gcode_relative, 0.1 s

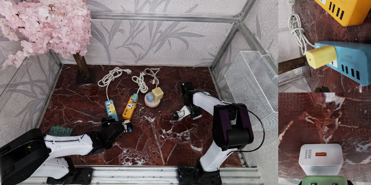R 332 -343 57, 17 -45 -88, 94 33 1, 41. L 267 135 91, 87 4 -49, -49 -2 -87, 0. Camera -94 1 854, 57 -2 -82, 0 -100 2

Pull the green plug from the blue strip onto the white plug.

T1 G91 G1 X0.2 Y-0.3 Z-2.5 A0.0 B-0.2 C0.1 S27.2
